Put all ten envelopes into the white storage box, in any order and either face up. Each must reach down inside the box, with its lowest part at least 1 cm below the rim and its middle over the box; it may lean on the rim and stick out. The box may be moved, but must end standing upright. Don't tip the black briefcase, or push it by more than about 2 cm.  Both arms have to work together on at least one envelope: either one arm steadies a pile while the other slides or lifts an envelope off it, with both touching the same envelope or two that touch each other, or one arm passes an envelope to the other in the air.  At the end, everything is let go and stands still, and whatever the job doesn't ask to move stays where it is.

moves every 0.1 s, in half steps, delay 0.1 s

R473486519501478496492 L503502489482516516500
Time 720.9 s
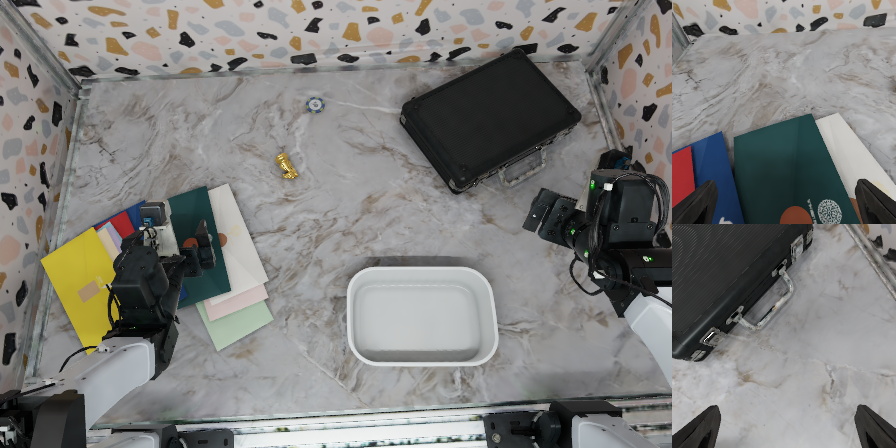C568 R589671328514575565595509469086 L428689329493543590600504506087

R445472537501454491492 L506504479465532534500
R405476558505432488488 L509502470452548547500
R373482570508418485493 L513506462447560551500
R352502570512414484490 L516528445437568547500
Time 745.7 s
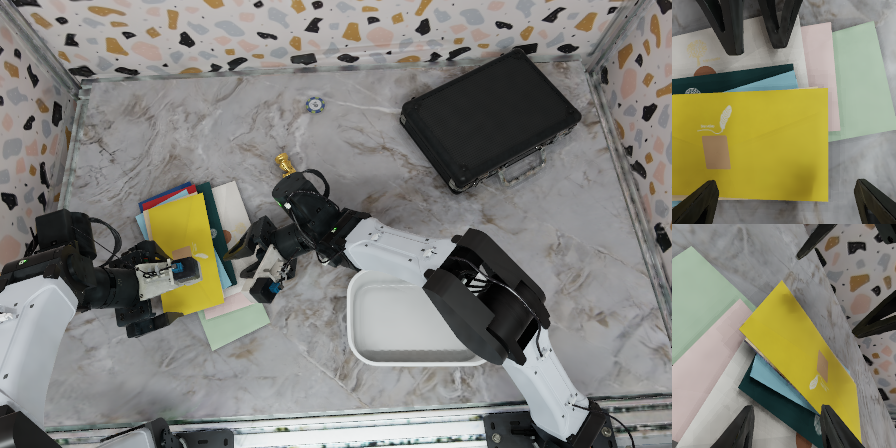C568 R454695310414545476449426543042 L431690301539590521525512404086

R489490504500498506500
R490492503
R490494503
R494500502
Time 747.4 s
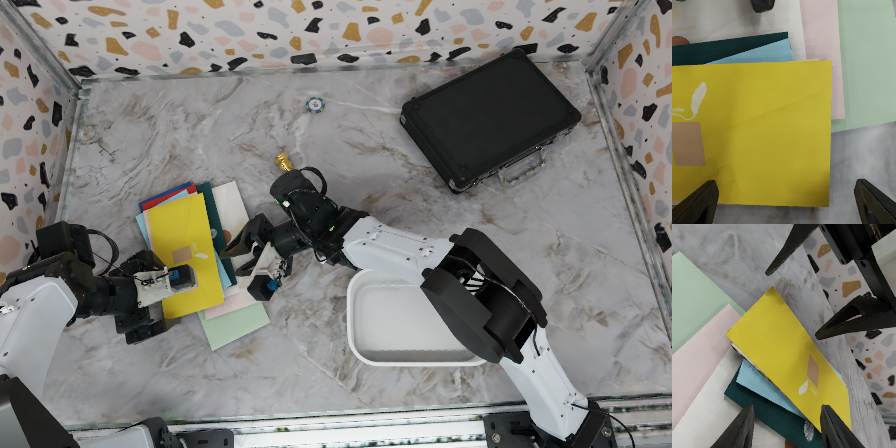C568 R452694311413543475451424543042 L427699300540590519526509404086

L501518504505504503500
L500520500
L500520500499502503500
L500518506496504501500
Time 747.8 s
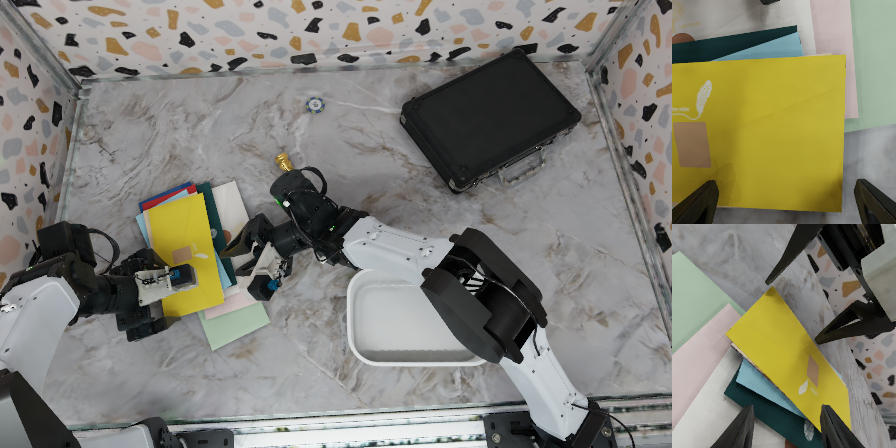C568 R453694311413543475451424543042 L427700302539590521526511404086

L499514511
L497520503487502500500
L498524494479500500500
L500528481475500502500
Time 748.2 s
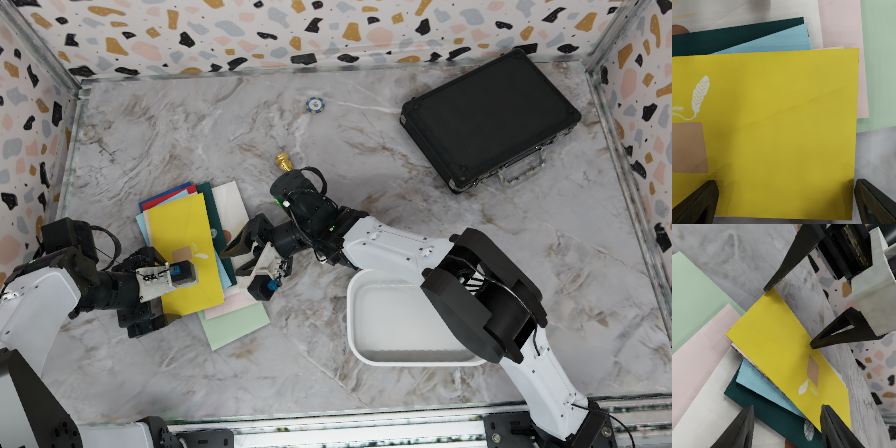C568 R453694311413543475451424543042 L426702303540590518526507404086

L503530472473500502500
L504528467478500503495
L505530465478500503495
L505532463476500504490
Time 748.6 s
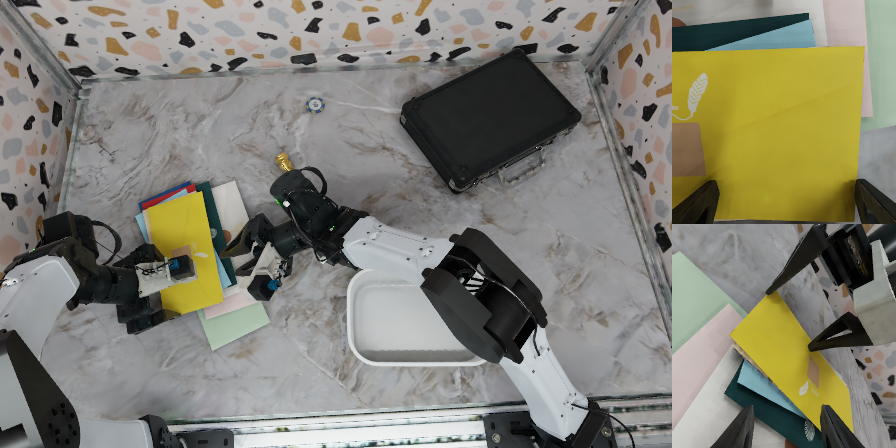C568 R453694311413543475451424543042 L426703303542590514526503403084

L505534463476500504493
L504532465472500503491
L502528468469500502493
L498524475463500501495
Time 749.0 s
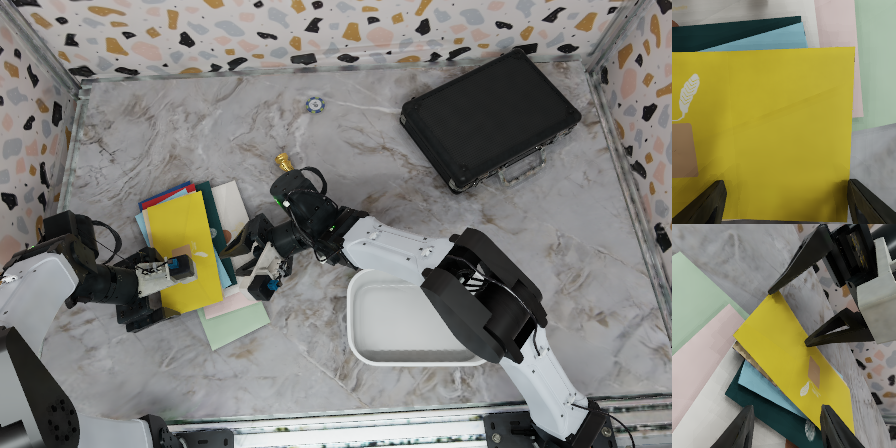C568 R453694311413543475451424543042 L426702302544590509526497403072

L496520487458502501500
L493518492456502501494
L494518494456502501494
L491520492456502501500
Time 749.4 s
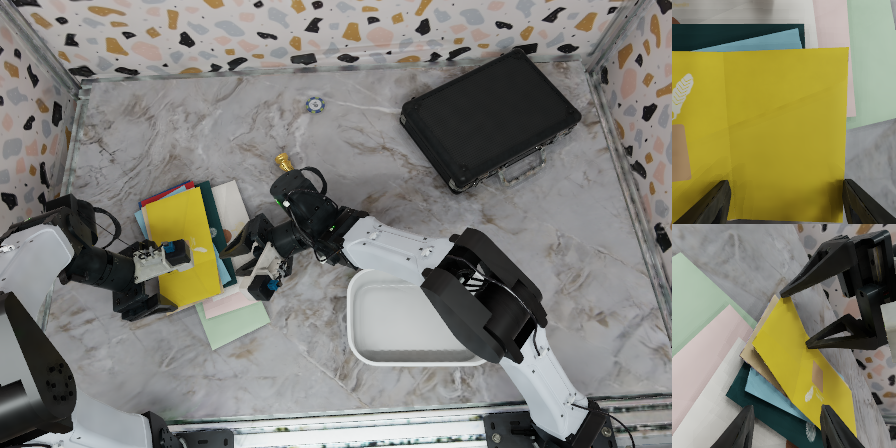C568 R453694311413543475451424543042 L426701304548588497525483405068

L491522497456502501500
L489526499456504501494
L492532501459504503494
L492534501459504503495
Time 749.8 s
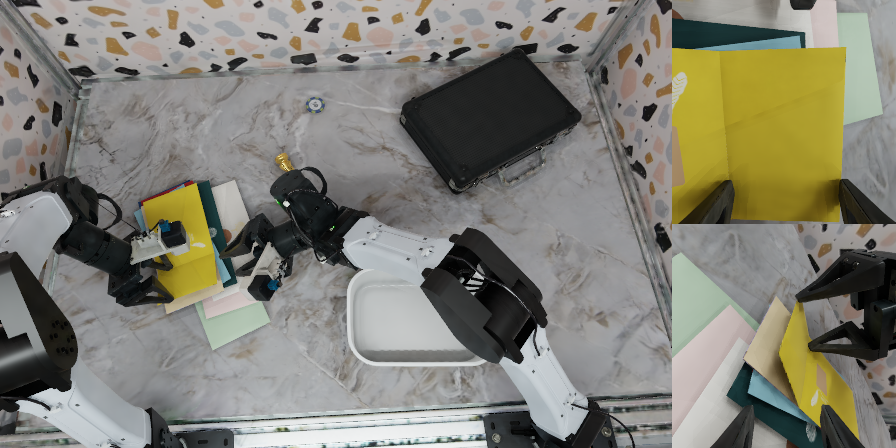C568 R453694311413543475451424543042 L425699306553582478523461411063

L493536504461506502500
L492540502472506505500
L493544498483506507500
L494546496493506511500
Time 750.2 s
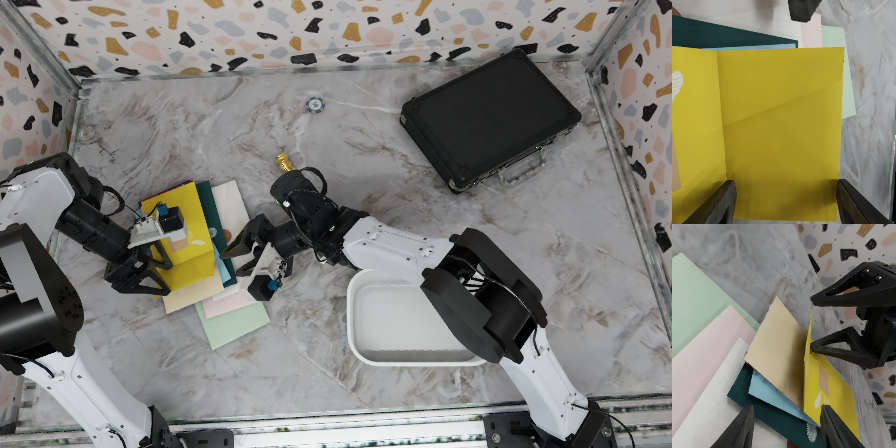C568 R453694311413543475451425543042 L425698307557575467521448418062

L493548498495506512500
L493548498495506512500
L493548498495506512500
L493548498495506512500
L493548498495506512500
R478492503514494504492 L493548498495506512500
R458488507528488508491 L493548498495506512500
R442486502526488509495 L493548498495506512500
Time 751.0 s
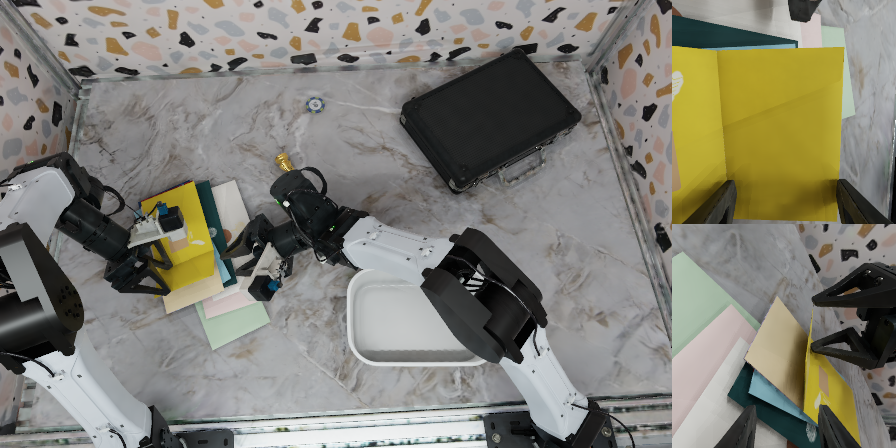C568 R452692312413542476451422539034 L425698307557575467521447418062

R436504497518492505500 L493548498495506512500
R438540478504496494500 L493548498495506512500
R440562471497496490500 L493548498495506512500
R454562475494498489500 L493548498495506512500
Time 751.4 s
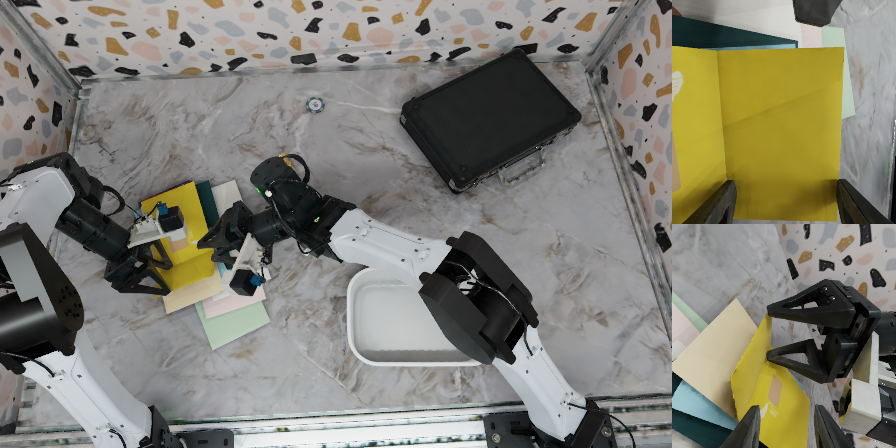C568 R444686313411539477455416529034 L425698307557575467521447418062

R466550486495500491500 L493548498495506512500
R479542494496502493467 L493548498495506512500
R484538497494502494467 L493548498495506512500
R487542494494502494487 L493548498495506512500
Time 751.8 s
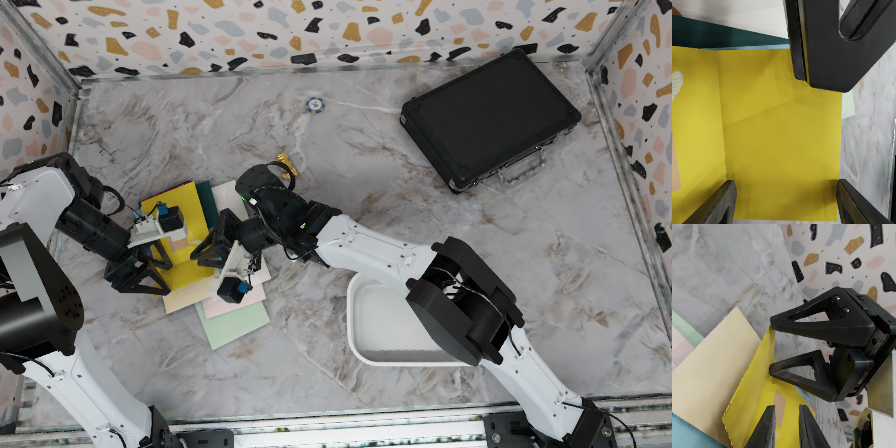C568 R440687311412541477454416529000 L425698307557575467522447418062

R487542492494502494500 L493548498495506512500
R487544492494500494500 L493548498495506512500
R489544491494500496500 L493548498495506512500
R491538490496500495500 L493548498495506512500
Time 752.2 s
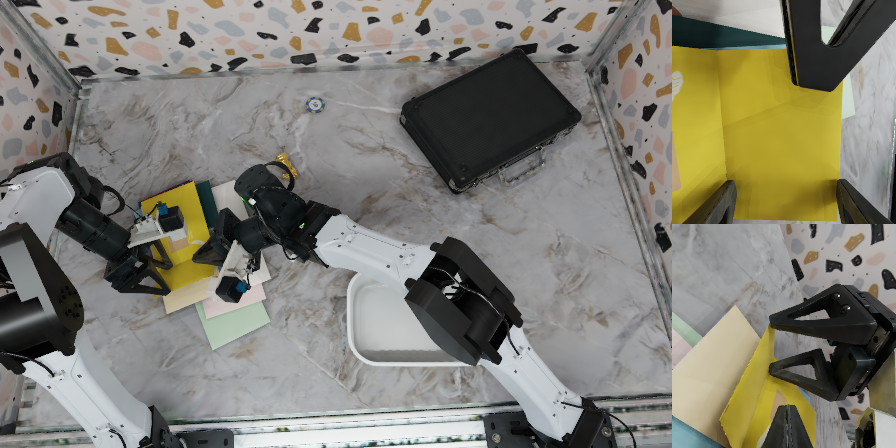C568 R439690311412542477453417530000 L425698307557575467522447418062

R494524494 L493548498495506512500
R495504497 L493548498495506512500
R497494503 L493548498495506512500
R499492504 L493550498495506512500
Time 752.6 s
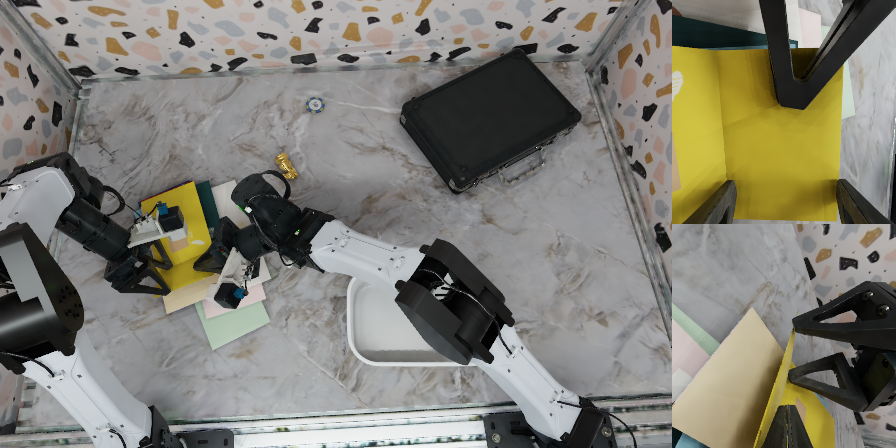C568 R438693310413543476451419531000 L425698307557575467522447418062

R499494504 L493548498495506512500
R499496503 L493548498495506512500
R499496503 L493548498495506512500
R499496503 L493548498495506512500
L493548498495506512500
L493548498495506512500
